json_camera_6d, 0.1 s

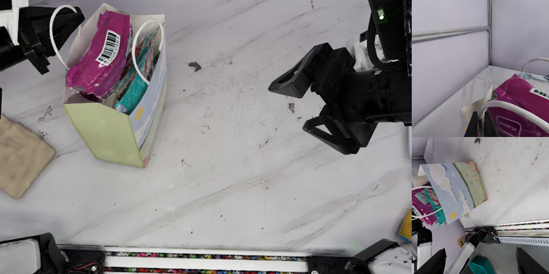R 119 -42 485, -54 1 84, 65 64 41, 76. L -205 -189 574, 86 -48 18, 51 82 -24, 4. Camera 788, 0 -35 -94
{"right": {"position": [0.119, -0.042, 0.485], "rotation": [0.537, -0.765, 0.356, 0.647, 0.644, 0.407], "gripper": 0.076}, "left": {"position": [-0.205, -0.189, 0.574], "rotation": [0.030, -0.300, -0.953, 0.511, 0.824, -0.243], "gripper": 0.004}}

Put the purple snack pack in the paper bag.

{"right": {"position": [0.119, -0.042, 0.485], "rotation": [0.537, -0.765, 0.356, 0.647, 0.644, 0.407], "gripper": 0.076}, "left": {"position": [-0.211, -0.187, 0.574], "rotation": [0.008, -0.275, -0.961, 0.498, 0.835, -0.235], "gripper": 0.001}}
